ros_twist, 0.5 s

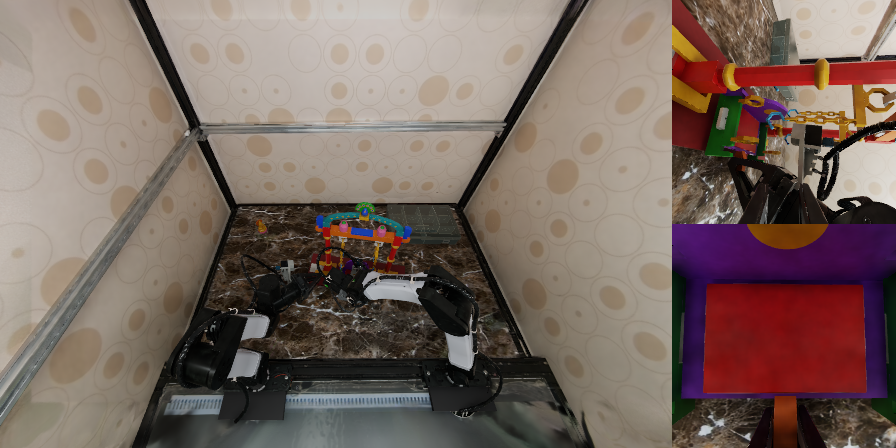R 273 -8 35, 47 -9 -88, -19 -98 0, 12. L 276 127 133, 59 -79 -19, 5 -20 98, 18. Camera -126 71 897, 65 -2 -76, -2 -100 0

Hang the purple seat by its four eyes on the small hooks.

right_twist: {linear: {x: 0.005, y: 0.010, z: 0.024}, angular: {x: 0.03, y: -0.03, z: 0.02}}
right_gripper: {position: 0.000}
left_twist: {linear: {x: 0.000, y: 0.000, z: 0.000}, angular: {x: 0.00, y: 0.00, z: 0.00}}
left_gripper: {position: 0.019}
